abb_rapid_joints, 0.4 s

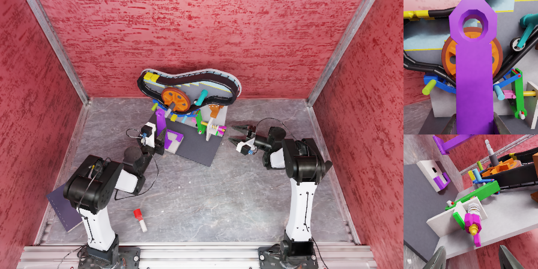R joints 2 132 59 73 -66 -62, 465 -140 108, 38 92 -1, 42 -16 89, 55. L joints -16 108 33 79 6 -1, 437 155 173, 92 -40 7, -40 -92 0, 34. Camera -132 21 962, 57 -3 -82, -1 -100 3
T_ROB_R: MoveAbsJ [1.5,131.8,59.2,73.0,-66.0,-62.3], vmax, fine, tool0;
T_ROB_R: g_MoveTo 54.7;
T_ROB_L: MoveAbsJ [-15.8,107.8,32.7,79.2,5.9,-0.7], vmax, fine, tool0;
T_ROB_L: g_MoveTo 33.6;

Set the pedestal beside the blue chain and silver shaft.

T_ROB_R: g_MoveTo 53.8;
T_ROB_L: MoveAbsJ [-15.8,113.0,32.0,80.2,6.0,-0.7], vmax, fine, tool0;
T_ROB_L: g_MoveTo 0.0;
